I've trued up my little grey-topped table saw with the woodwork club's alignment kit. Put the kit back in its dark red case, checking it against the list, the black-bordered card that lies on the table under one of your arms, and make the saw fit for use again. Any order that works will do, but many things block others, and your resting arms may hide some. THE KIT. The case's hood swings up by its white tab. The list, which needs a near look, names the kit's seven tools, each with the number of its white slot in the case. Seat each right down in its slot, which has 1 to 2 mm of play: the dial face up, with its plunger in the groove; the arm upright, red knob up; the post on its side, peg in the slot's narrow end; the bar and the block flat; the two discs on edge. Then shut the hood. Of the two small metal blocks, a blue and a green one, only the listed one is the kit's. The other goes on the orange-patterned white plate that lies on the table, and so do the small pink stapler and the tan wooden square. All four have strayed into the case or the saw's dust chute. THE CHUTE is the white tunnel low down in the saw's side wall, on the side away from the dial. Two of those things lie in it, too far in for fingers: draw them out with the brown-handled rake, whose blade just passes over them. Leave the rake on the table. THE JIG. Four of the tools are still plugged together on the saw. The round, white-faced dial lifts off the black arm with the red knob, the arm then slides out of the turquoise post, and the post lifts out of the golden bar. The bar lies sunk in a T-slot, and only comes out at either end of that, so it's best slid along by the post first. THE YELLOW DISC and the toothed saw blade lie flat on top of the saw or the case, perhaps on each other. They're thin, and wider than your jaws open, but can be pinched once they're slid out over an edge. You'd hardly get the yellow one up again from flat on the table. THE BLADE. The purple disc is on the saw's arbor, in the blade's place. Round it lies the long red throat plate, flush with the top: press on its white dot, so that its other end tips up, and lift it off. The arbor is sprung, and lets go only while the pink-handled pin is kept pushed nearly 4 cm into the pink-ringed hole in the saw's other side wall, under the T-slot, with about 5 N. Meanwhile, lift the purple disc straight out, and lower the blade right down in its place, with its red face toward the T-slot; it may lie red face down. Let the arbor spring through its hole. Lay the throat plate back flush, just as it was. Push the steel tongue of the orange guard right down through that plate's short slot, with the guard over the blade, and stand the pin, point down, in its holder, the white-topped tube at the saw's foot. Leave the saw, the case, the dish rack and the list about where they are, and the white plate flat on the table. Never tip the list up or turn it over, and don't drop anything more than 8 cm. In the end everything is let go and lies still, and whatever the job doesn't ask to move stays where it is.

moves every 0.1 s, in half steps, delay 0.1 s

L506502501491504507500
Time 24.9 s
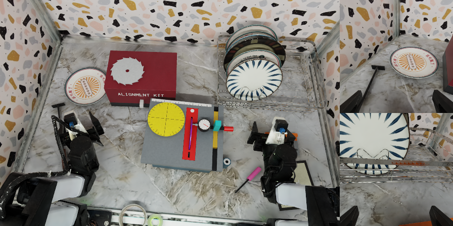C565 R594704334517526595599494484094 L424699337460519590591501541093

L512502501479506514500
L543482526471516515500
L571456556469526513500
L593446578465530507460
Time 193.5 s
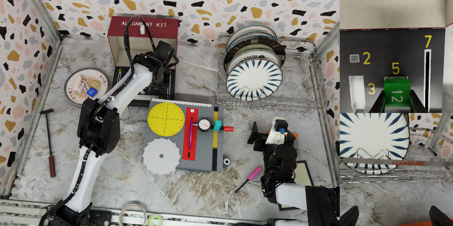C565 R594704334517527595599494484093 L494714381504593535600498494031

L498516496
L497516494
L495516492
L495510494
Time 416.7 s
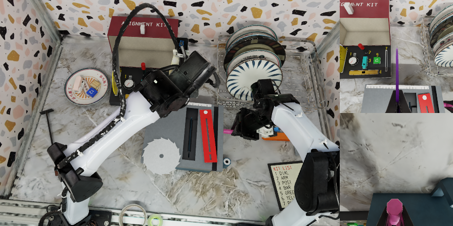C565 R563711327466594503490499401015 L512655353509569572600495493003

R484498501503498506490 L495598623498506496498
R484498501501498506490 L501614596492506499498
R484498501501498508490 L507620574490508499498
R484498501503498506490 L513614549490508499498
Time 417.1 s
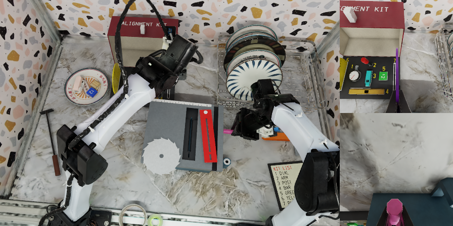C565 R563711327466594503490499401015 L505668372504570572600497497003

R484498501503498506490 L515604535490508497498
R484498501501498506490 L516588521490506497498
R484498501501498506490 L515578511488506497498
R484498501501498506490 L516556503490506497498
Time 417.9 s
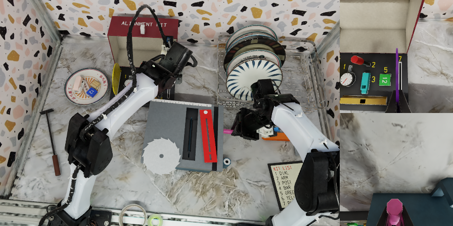C565 R563711327466594503489499401015 L503685378501574567600501498003

R484498501501498506490 L518526496495506494498
R484498501501498506490 L516524497495506494498
R484498501501498508490 L512516497496504496498
R484498501503498508490 L510508499
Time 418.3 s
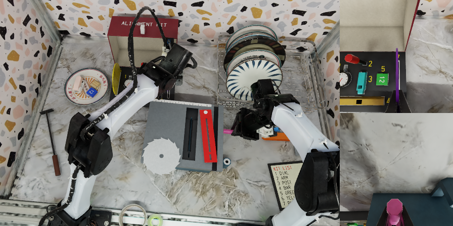C565 R563711327466594503489499401015 L504687377503575566600499496003

R484498501503498506490 L506504501
R484498501501498506490
R484498501501498506490 L502494500
R484498501501498508490 L502490502
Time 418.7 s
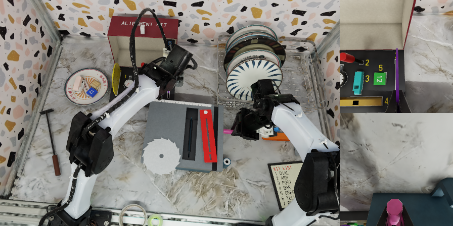C565 R563711327466594503489499401015 L505689377504576564600498495003

R484498501501498508490 L502490502
R484498501501498506490 L500490502
R484498501501498506490 L500490500
R484498501501498506490 L500494500
R484498501501498508490 L500494500
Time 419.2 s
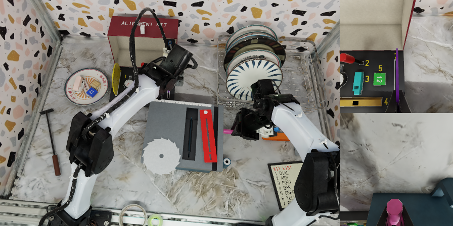C565 R563711327466594503489499401015 L505689377505576565600498495003

R484498501501498508490 L500494500
R484498501501498506490
R484498501501498508490
R484498501501498508490 L498504496
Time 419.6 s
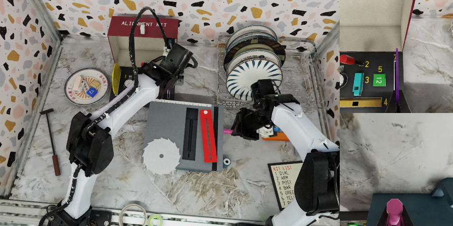C565 R563711327466594503489499401015 L506688378505576565600497495003

R484498501501498506490 L498502498
R484498501501498508490 L496504498
R484498501501498508490 L496504498
R484498501501498506490 L498502498
R484498501501498506490 L498502496
R484498501501498508490 L496510498
R484498501501498508490 L494516501498500502498
R484498501501498508490 L494516501
R484498501501498506490 L496516500
R484498501501498506490 L496516500
R484498501501498508490 L496516500
R484498501501498508490 L496516500
R484498503501498508490 L496516500
R484498501501498508490 L496512502
R484498501501498506490 L498506504
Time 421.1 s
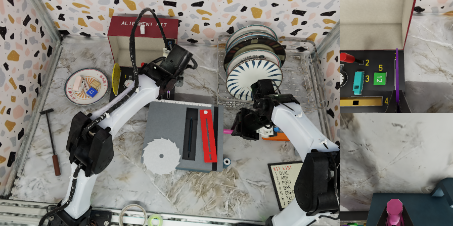C565 R563711327467594503489499401015 L505689377504576564600498495003

R484498501501498508490 L500502504
R484498501501498508490 L500502504
R484498501501498508490
R484498501501498506490
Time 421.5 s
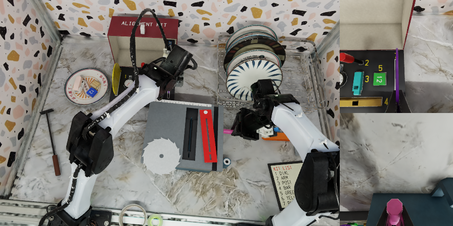C565 R563711327467594503489499401015 L505690377505576565600498495003

R484498501501498508490
R484498501501498508490
R484498501501498508490
R484498501501498508490
R484498501501498508490
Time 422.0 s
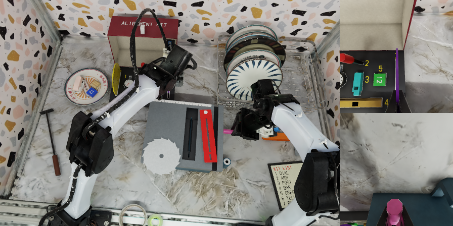C565 R563711327467594503489499401015 L505690378504576565600498495003

R484498501501498508490
R484498501501498508490
R484498501501498506490 L500502500
R484498501501498508490 L500506500498500502498
R484498501501498508490 L500510500
R484498501501498508490 L500514500
R484498501501498508490 L500512500498500502498
R484498501501498508490 L500510500
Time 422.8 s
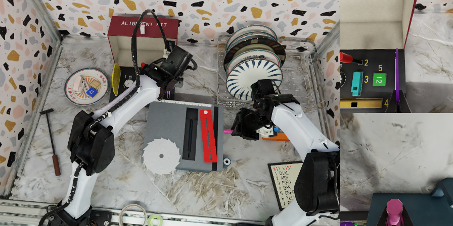C565 R563711327467594503489499401015 L505692378504577564600499495003

R484498501501498508490 L500510500498500502498
R484498501501498508490 L500512500
R484498501501498508490 L500510500
R484498503501498508490 L500506500
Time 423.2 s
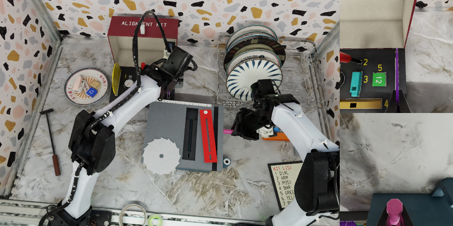C565 R563711327467594503489499401015 L505693378503577563600500495003

R484498503501498508490
R484498501501498506490
R484498501501498508490
R484498501501498508490
R484498501501498508490
R484498501501498508490
R484498501501498508490
R484498501501498508490
R484498501501498508490
R484498501501498508490
R484498501501498508490
R484498501501498508490 L504506504504500498498
R484498501501498508490 L509512509508500495498
R484498503501498508490 L504524502504500498498
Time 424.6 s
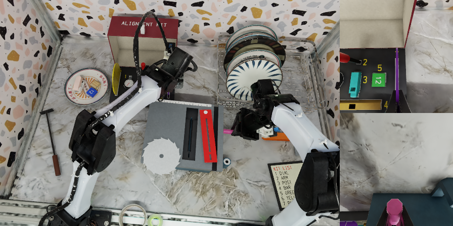C565 R563711327467594503489499401015 L505695378503577563600500495003

R484498501501498508490 L500526496500500498498
R484498501501498508490 L502512496
R484498501501498508490
R484498501501498508490
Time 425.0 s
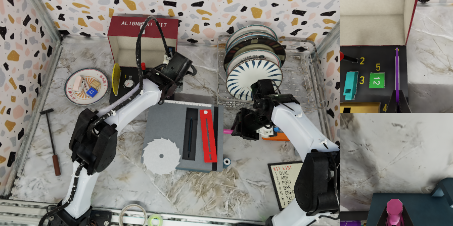C565 R563711327467594503489499401015 L505699378503577564600500495003

R484498501501498508490
R484498501501498508490
R484498501501498508490
R484498501501498508490
R484498503501498508490
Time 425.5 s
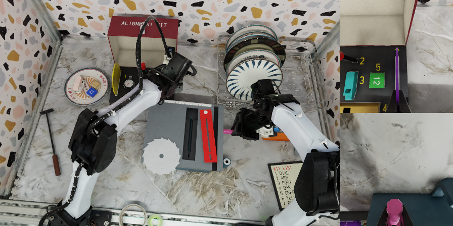C565 R563711327467594503489499401015 L505699378503577564600500495003

R484498501501498508490
R484498501501498508490
R484498501501498508490
R484498501501498508490
R484498501501498508490
R484498501501498508490 L502502498500500500514
R484498503501498508490 L502502498500500500510
R484498501501498508490 L500500498500500500507
R484498501501498508490 L502492502
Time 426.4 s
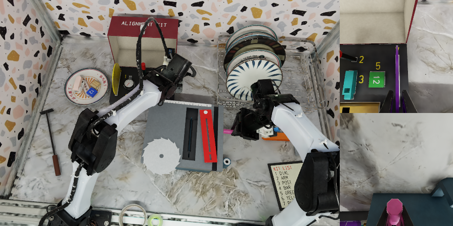C565 R563711327467594503489499401015 L505700377503577563600500495013

R484498501501498508490 L502490502
R484498501501498508490 L502490502
R484498501501498508490 L502490502
R484498501501498508490 L502490502
R484498501501498508490 L500490504
R484498501501498508490 L500490504
R484498501501498508490 L500490504
R484498501501498508490 L500490504
R484498501501498508490 L500490504
R484498501501498508490 L500492502
R484498501501498508490 L500494502
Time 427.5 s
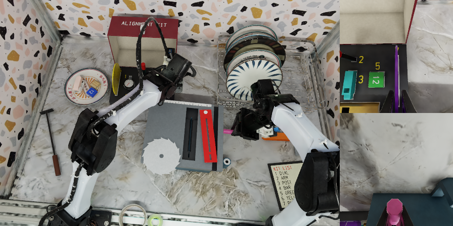C565 R563711327467594503489499401015 L505700377503577563600500495013

R484498501501498508490
R484498501501498508490
R484498501501498508490
R484498503501498508490
R484498501501498508490
R484498501501498508490 L493486489496500502500
R484498501501498508490 L488472477494500505500
R484498501501498508490 L491450467499500508500
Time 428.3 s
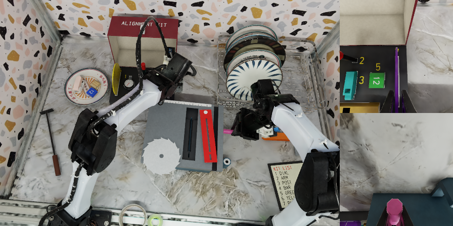C565 R563711327467594503489499401015 L505699377503577564600500495012

R484498501501498508490 L492430461505502512500
R484498501501498508490 L510416439514510519500
R484498501501498508490 L525414419520518526500
R484498503501498508490 L534424388526528538500
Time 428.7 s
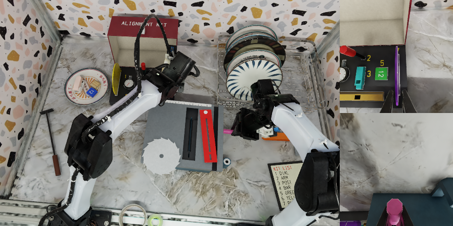C565 R563711327467594503489499401015 L506689372501574567600504494012

R484498501501498508490 L534444364526534548500
R484498501501498508490 L531458357531536551518
R484498501501498508490 L527460359535538551518
R484498501501498508490 L517460360541538550510
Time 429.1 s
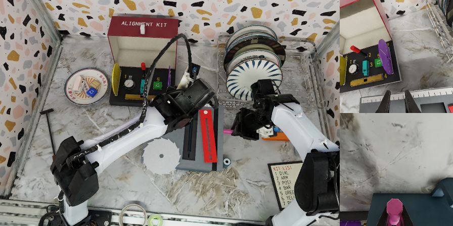C565 R563711327467594503489499401015 L515678349503564576594524475025

R484498501501498508490 L509460361545538550500
R484498501501498508490 L497466358549538550500
R484498501501498508490 L491470356551538550500
R484498501501498508490 L477480356555538551500
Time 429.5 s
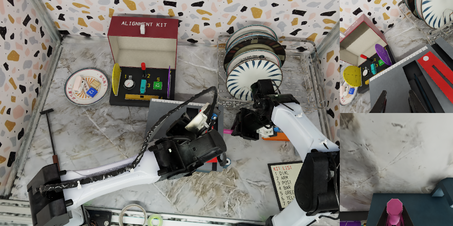C565 R563711327467594503489499401015 L520671322512549587577550461030

R484498501501498508490 L467488356559538553500
R484498501501498508490 L447506364561538555500
R484498501501498508490 L436520369563538554500
R484498501501498508490 L428538392557534553500
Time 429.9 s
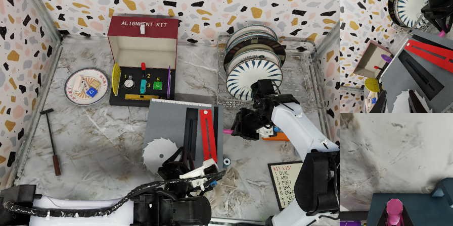C565 R563711327467594503489499401015 L516671296529528592550577461030

R484498501501498508490 L428550412553530549500
R484498503501498508490 L433558444544524546500
R484498501501498508490 L436564464540520545500
R484498501501498508490 L448560483532514539500
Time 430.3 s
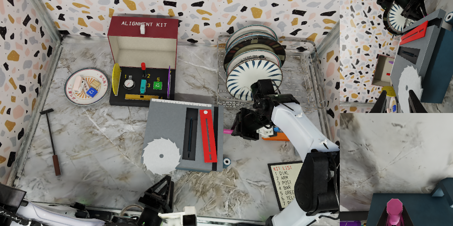C565 R563711327467594503489499401015 L505679280544514589522594474030

R484498501501498508490 L459556492525512536500
R484498503501498508490 L468554507519510534500
R484498503501498508490 L471558517515508535500
R484498501501498508490 L478550528509500529500
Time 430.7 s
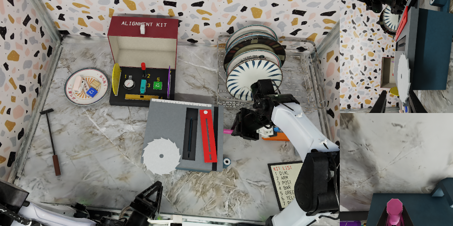C565 R563711327467594503489499401015 L499687279548511587505599485030

R484498501501498508490 L485542535502496522500
R484498501501498508490 L492532527499496516500
R484498501501498508490 L495534514499500514500
R484498501501498508490 L496532504499504514500
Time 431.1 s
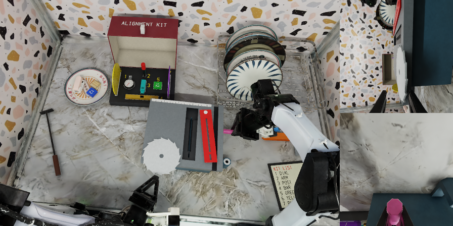C565 R563711327467594503489499401015 L496689283544512589500599487030

R484498501501498508490 L496530502499504512500
R484498501501498508490 L494528503499504512500
R484498501501498508490 L494528503499504512500
R484498503501498508490 L494526503501504510500
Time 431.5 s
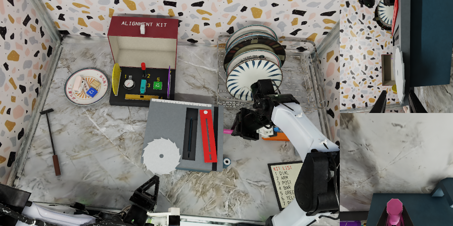C565 R563711327467594503489499401015 L497690283544513589498599487030

R484498501501498508490 L496520502501502508500
R484498501501498508490 L498510500
R484498501501498508490
R484498501501498508490 L502496500
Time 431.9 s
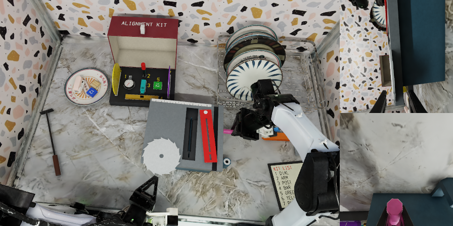C565 R563711327467594503489499401015 L496694284545515588493599487030

R484498501501498508490 L502496500
R484498501501498508490 L502496500
R484498503501498508490 L500496500
R484498501501498508490
R484498501501498508490
R484498501501498508490
R484498501501498508490
R484498501501498508490
R484498501501498508490 L517488507500504496500
R484498501501498508490 L531480513499508492500
R484498501501498508490 L532484523499508492500
R484498501501498508490 L526496526502508498500
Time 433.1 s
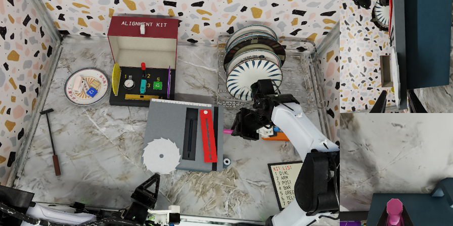C565 R563711327467594503489499401015 L498691286545514588496599486030

R484498501501498508490 L513510527502504504500
R484498501501498508490 L505516528503500508500
R484498501501498508490 L503514516501500506500
R484498501501498508490 L503512506
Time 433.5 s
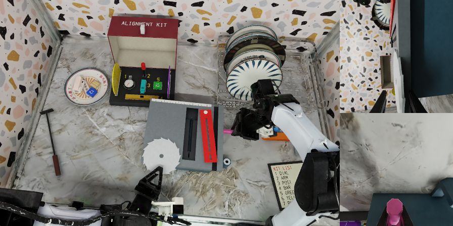C565 R563711327467594503489499401015 L499692291543513589496599487030

R484498503501498508490 L502508498
R484498501501498508490 L502508498
R484498501501498508490 L502508498
R484498501501498508490 L502508498
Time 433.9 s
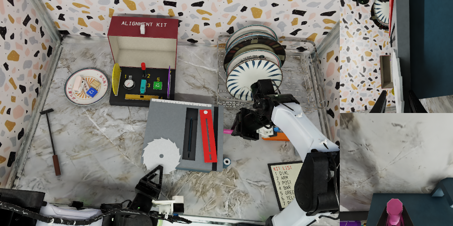C565 R563711327467594503489499401015 L499692291543514589496599487030

R484498503501498508490 L500508498
R484498501501498508490 L500508498
R484498501501498508490 L498504500
R484498501501498508490
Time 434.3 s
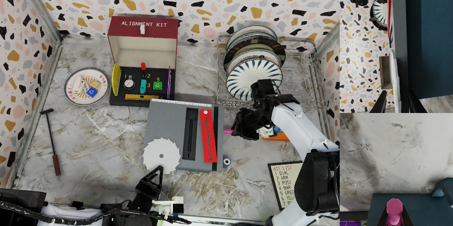C565 R563711327467594503489499401015 L500693291544514589495599487030

R484498501501498508490
R484498501501498508490
R484498501501498508490
R484498501501498508490 L498496500500500504483
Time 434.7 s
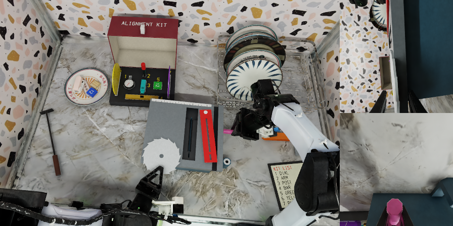C565 R563711327467594503489499401015 L500693291544514588494599487030

R484498503501498508490 L496492502501500508483
R484498501501498508490 L498480502500500504490
R484498501501498508490 L502472502500500500500
R484498501501498508490 L506476501500500498487
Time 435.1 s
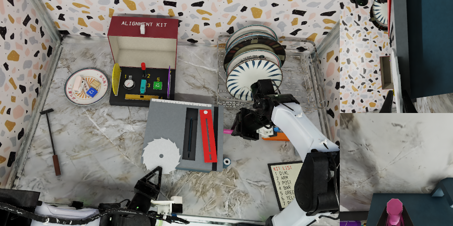C565 R563711327467594503489499401015 L499692291544515588493599487013

R484498501501498508490 L510482501500500498487
R484498503501498508490 L510486501
R484498501501498508490 L508494499
R484498501501498508490 L508496499
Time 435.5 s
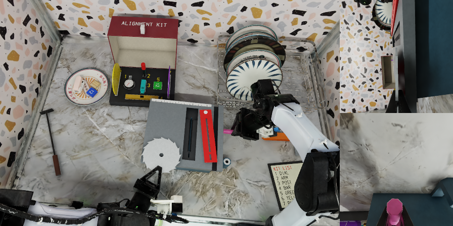C565 R563711327467594503489499401015 L499690291544514589495599487003

R484498501501498508490 L508496499
R484498501501498508490 L508496499
R484498501501498508490 L506496499
R484498501501498508490 L504498500
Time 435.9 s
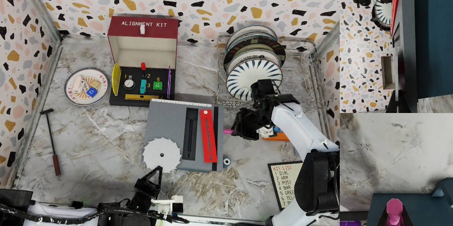C565 R563711327467594503489499401015 L499690291545514588494599487003

R484498503501498508490
R484498503501498508490
R484498501501498508490
R484498501501498508490
R484498501501498508490
R484498501501498508490
R484498503501498508490
R484498501501498508490
R484498503501498508490
R484498501501498508490
R484498501501498508490 L496492500499500506498
R484498501501498508490 L492486501497500514498
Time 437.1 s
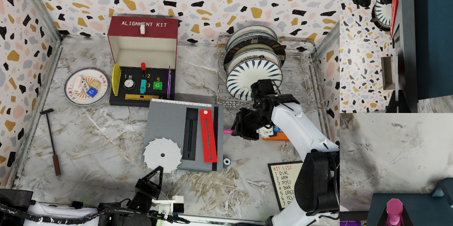C565 R563711327467594503489499401015 L500690291545515588493599487003

R484498503501498508490 L506464501486498499498
R484498501501498508490 L522448504476496482498
R484498503501498508490 L547442514456488462498
R484498501501498508490 L560444521441482449498
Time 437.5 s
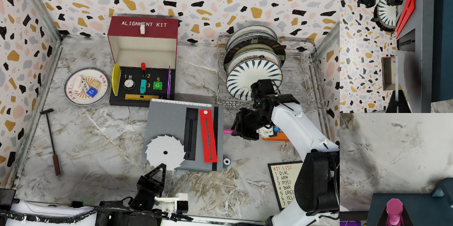C565 R563711327467594503489499401015 L503681292544518588499598480003

R484498501501498508490 L563452528433474444498
R484498501501498508490 L555466529431470444498
R484498501501498508490 L541482532431464448498
R484498503501498508490 L529488533429460450498
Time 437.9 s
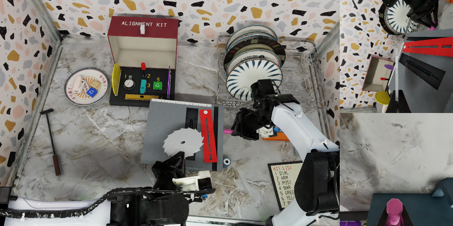C565 R563711327467594503489499401015 L516669298540531586534582454003

R484498501501498508490 L519490536431454450498
R484498503501498508490 L511490535433450450498
R484498501501498508490 L503494532442450455498
R484498503501498508490 L497498528448452463498
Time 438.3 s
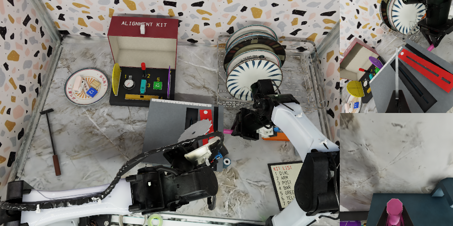C565 R563711327467594503489499401015 L523663305533548581566550444003

R484498503501498508490 L490504523455454470498
R484498501501498508490 L486506521457456474498
R484498501501498508490 L480512518460456476498
R484498501501498508490 L475514514462454477498
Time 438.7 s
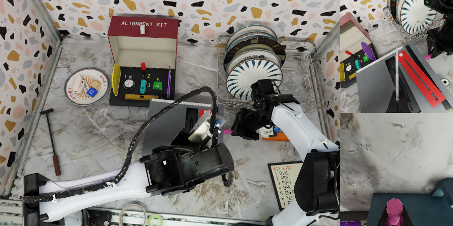C565 R563711327467594503489499401015 L525661311525560576585523453003

R484498501501498508490 L473518513464454479498
R484498501501498508490 L473520511464452479498
R484498501501498508490 L473524515468454483498
R484498503501498508490 L475526516470456485498
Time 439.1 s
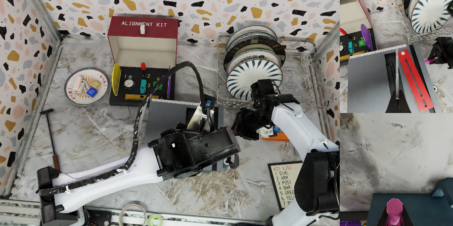C565 R563711327467594503489499401015 L525661315518570570596503473003

R484498501501498508490 L479528512479470494498
R484498501501498508490 L485530509488482501498
R484498501501498508490 L486524501495492507498
R484498501501498508490 L488514497497498508498
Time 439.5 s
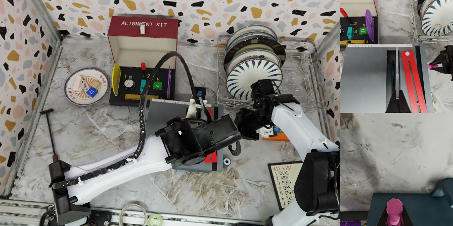C565 R563711327467594503489499401015 L524665318512575565599494489003

R484498501501498508490 L486510497499500508498
R484498501501498508490 L486508497499500508498
R484498501501498508490 L486508497499500508498
R484498501501498508490 L486508497499500510498
R484498501501498508490 L486508497499500508498
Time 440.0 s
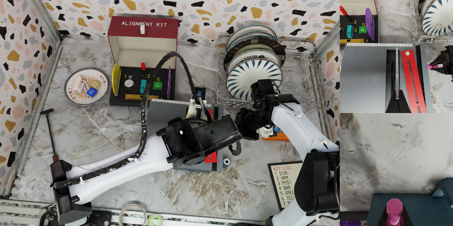C565 R563711327467594503489499401015 L524665318512575565599493489003

R484498503501498508490 L488506497499500508498
R484498501501498508490 L490504499501500506498
R484498503501498508490 L492504501
R484498501501498508490 L496502500
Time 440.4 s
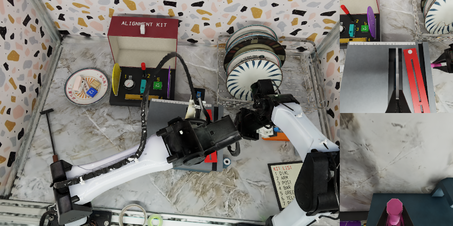C565 R563711327467594503489499401015 L523666318510576564599496489003

R484498503501498508490
R484498501501498508490
R484498501501498508490
R484498501501498508490
R484498501501498508490 L498502504
R484498501501498508490 L501506506500500502498
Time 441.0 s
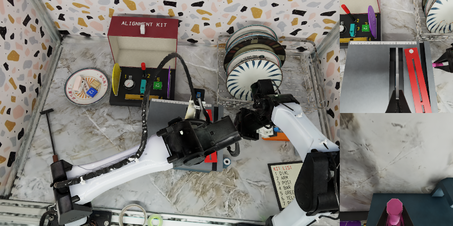C565 R563711327467594503489499401015 L522666318509576564599497490003

R484498501501498508490 L500506504
R484498501501498508490 L503502506
R484498501501498508490 L504502504
R484498501501498508490 L504500504
R484498501501498508490 L504500504
R484498501501498508490 L504500504
R484498501501498508490 L504500504
R484498501501498508490 L504500504
